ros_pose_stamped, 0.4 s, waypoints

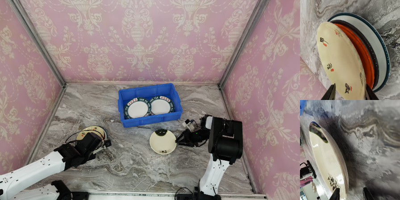R 286 -236 23, -1 77 -64, -3 -64 -77, 31. L 234 234 81, 60 20 -77, -73 -26 -63, 40. Camera -107 -91 886, 62 2 -78, 2 -100 -1
right_pose: {position: {x: 0.2864, y: -0.2360, z: 0.0229}, orientation: {x: -0.905, y: 0.013, z: 0.012, w: 0.424}}
right_gripper: {position: 0.0309}
left_pose: {position: {x: 0.2341, y: 0.2338, z: 0.0811}, orientation: {x: -0.769, y: 0.544, z: -0.197, w: 0.272}}
left_gripper: {position: 0.0397}

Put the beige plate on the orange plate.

right_pose: {position: {x: 0.2905, y: -0.2110, z: 0.0208}, orientation: {x: -0.906, y: 0.009, z: 0.003, w: 0.423}}
right_gripper: {position: 0.0303}
left_pose: {position: {x: 0.2272, y: 0.2350, z: 0.0692}, orientation: {x: -0.768, y: 0.547, z: -0.186, w: 0.275}}
left_gripper: {position: 0.0407}
